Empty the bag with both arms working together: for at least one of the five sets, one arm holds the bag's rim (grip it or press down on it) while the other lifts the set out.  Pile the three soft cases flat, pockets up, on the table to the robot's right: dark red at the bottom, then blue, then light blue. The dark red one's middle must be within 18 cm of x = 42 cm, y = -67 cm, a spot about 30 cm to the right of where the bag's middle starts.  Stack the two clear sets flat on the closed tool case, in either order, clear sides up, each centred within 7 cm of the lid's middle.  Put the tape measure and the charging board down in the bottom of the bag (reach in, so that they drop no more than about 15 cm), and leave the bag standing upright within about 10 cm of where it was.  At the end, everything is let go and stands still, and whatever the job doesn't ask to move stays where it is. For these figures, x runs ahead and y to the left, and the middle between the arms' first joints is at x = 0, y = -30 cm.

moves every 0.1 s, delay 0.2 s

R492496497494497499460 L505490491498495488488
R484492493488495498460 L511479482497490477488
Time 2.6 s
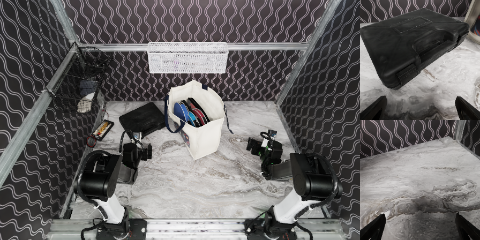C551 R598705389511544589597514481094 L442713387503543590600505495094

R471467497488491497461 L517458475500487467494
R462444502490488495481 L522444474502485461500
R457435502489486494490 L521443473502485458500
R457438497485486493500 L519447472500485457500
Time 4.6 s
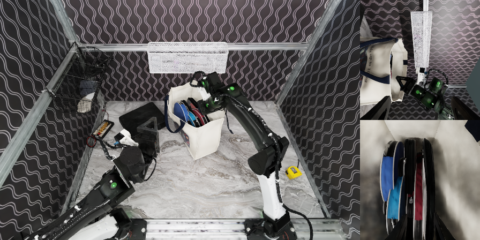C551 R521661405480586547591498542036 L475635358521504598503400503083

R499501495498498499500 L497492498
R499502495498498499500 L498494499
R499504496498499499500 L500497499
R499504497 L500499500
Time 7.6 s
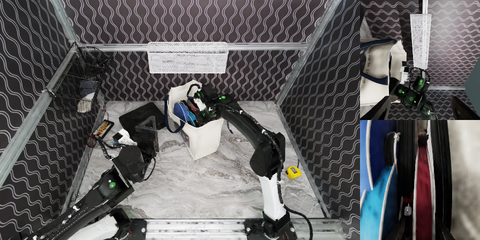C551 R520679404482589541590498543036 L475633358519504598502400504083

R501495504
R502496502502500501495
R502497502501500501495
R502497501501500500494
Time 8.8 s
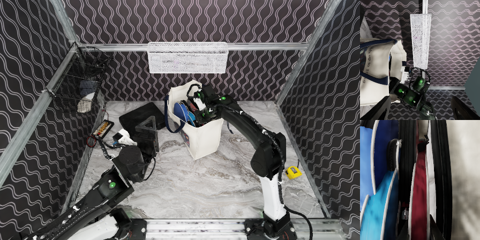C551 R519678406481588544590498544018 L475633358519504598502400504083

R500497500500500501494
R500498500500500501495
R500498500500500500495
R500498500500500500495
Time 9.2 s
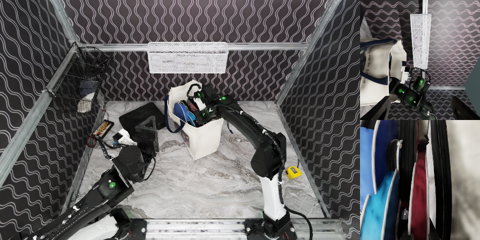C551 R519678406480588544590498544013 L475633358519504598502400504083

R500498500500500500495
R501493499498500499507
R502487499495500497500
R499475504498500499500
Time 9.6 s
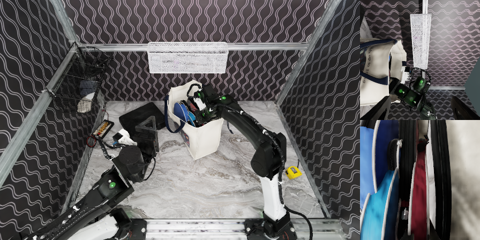C551 R519677405481588544590498544012 L475633358519504598502400504083

R498478508500500500500
R500487506501500500500
R498485509505500501500
R494472516512500505500
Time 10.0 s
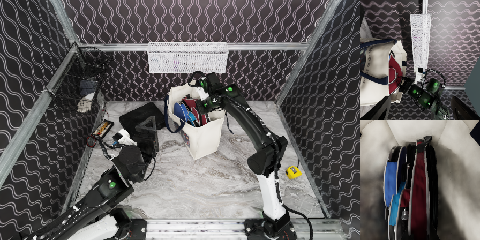C551 R519660406477584549590499544012 L475633358519504598502400504083

R491458522519500508500
R490443523524500511500
R490424523530500514500
R494409514532501515500
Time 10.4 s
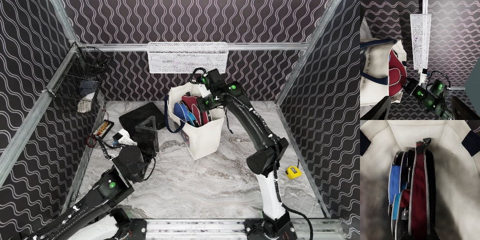C551 R519655406476582552590498544012 L475633358519504598502400504083

R498403505532501515500
R500405496527503519500
R500408489523503523500
R498413492514505535500
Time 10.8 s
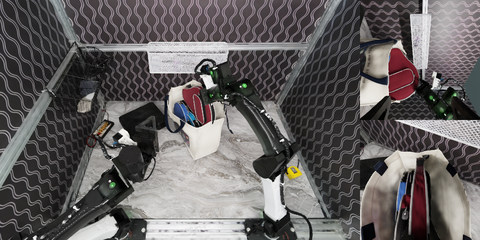C551 R520637406469568566590498544012 L475633358519504598502400504083

R495420497506506545500
R494444504500505542500
R496470511495504534500
R493492512493502522500
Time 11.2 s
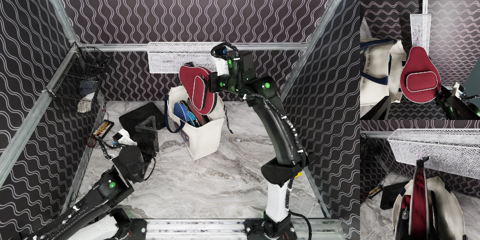C551 R522609400455546577589518541012 L475633358519504598502400504083

R491497511496501514500
R489503511498500508500
R489512514497500504500
R490512514497500503500
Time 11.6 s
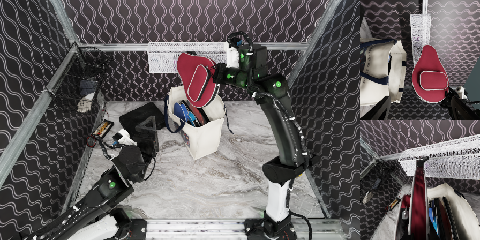C551 R524601400449537577584538538012 L475633358519504598502400504083

R492507513499500503500
R492507512
R494507510
R496505507
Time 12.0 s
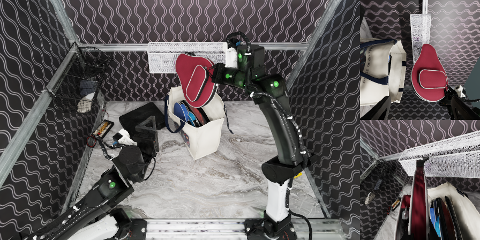C551 R523603401448538576583541537012 L475633358519504598502400504083

R498503504
hold
R502495498
R502494498
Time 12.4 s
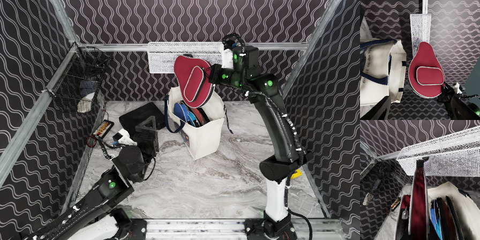C551 R522606404448539576583542536012 L475633358519504598502400504083

R502495498
R502496497
R501499498
R501499498
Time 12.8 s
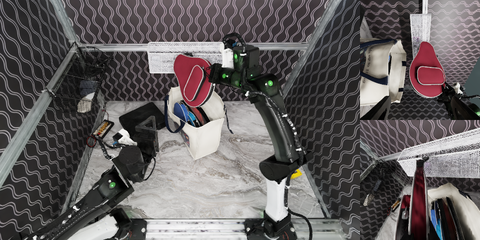C551 R522605404447538576583542537012 L475633358519504598502400504083

R502498498
R502498498
R502498498
R502498498
R502498498
R501498498
R502498498
R502498498
R501499498
R501499498
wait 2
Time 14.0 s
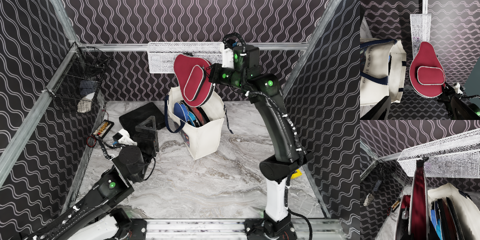C551 R522604404447538576583542537012 L475633358519504598502400504083

R500503500
R499504501
R499503501
R499502501
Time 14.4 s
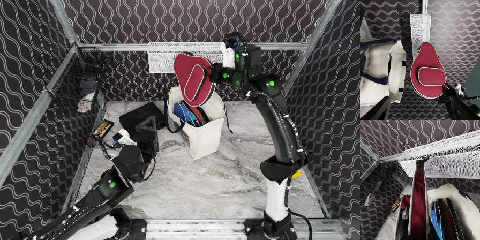C551 R522604403447537576583542537012 L475633358519504598502400504083

R499502501
hold
R499501502
R507499499497501507490
R515497497494503514490
R533500492491506522490
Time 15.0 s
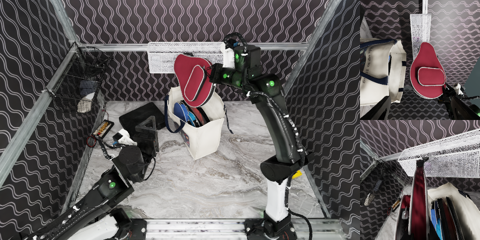C551 R522604403447538576583542537012 L475633358519504598502400504083

R545494487492508529490
R554492481494509535490
R556489480497509540490
R558496480499508543490
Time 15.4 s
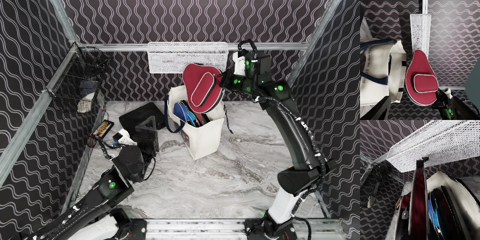C551 R536612401449542575578559521012 L475633358519504598502400504083

R559503481500508544490
R560510481502508544490
R560513480504507542490
R559517479507507539490
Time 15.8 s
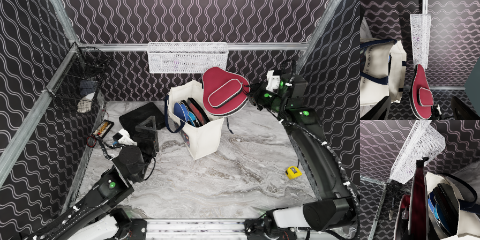C551 R562619393449528582553585503011 L475633358519504598502400504083

R558519479509507535490
R554526479511507529490
R551532480511507523490
R545542482510508513490
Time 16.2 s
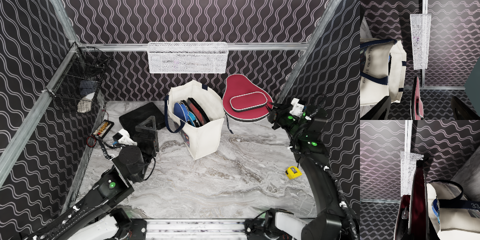C551 R587635385458511590517598496011 L475633358519504598502400504083

R540548485509508505490
R533556489507508495490
R530564492504508489490
R525571494500508483490
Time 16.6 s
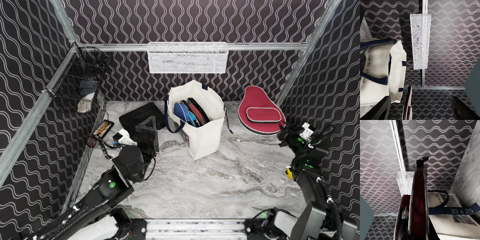C551 R604655378471503596501600497011 L475633358519504598502400504083

R522572495498508479490
R517565496497507478490
R516559497496507478490
R513544497497505481490
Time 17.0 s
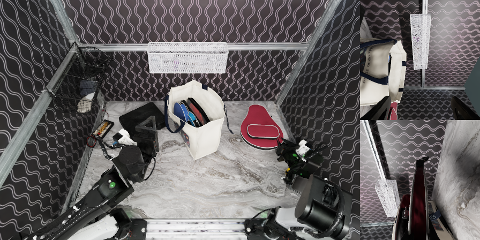C551 R612682375479513597508599489011 L475633358519504598502400504083

R511533498498504483490
R509526498498503486490
R507524498497503489490
R504518498498502493490
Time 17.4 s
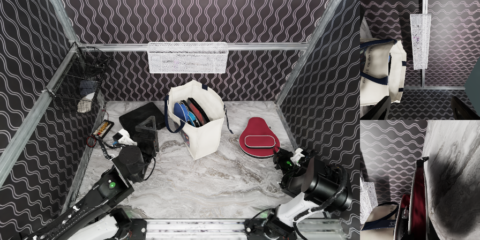C551 R614698374486522596521596481011 L475633358519504598502400504083

R502511498499501495490
R501505499500501497539
R500504499500500498539
R500506498499500499528
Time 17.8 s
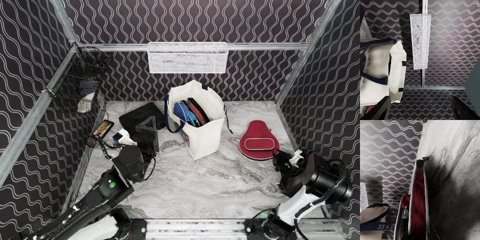C551 R615702374489525596527594479017 L475633358519504598502400504083

R500507498
R499508498
R499506498
R499505498
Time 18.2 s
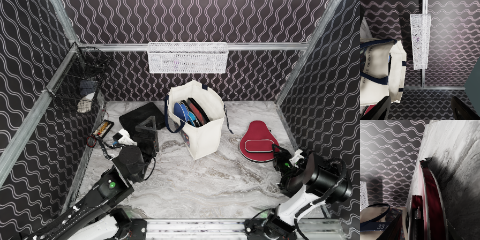C551 R616702374489524596528594480050 L475633358519504598502400504083

R498507487495499501500
R497511476490498502500
R497511464487498503500
R495508460486497503500
